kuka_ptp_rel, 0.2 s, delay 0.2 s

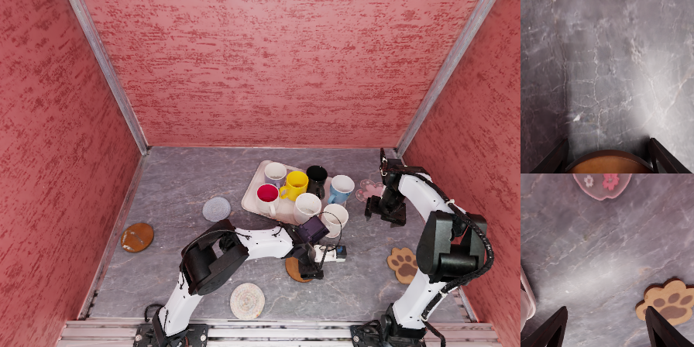R joints -6 105 81 -66 3 15, 332 -349 85, -1 -8 -100, -36 -93 8, 75. L joints -59 120 79 -21 17 29, 207 -135 14, -2 -52 -85, -100 5 0, 76. Camera -119 62 883, 63 0 -77, 0 -100 1

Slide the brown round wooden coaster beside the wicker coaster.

R: GRIP(74.6)
L: PTP_REL {A1 6.11, A2 -3.73, A3 -5.06, A4 -0.51, A5 1.71, A6 4.20}
L: GRIP(74.6)
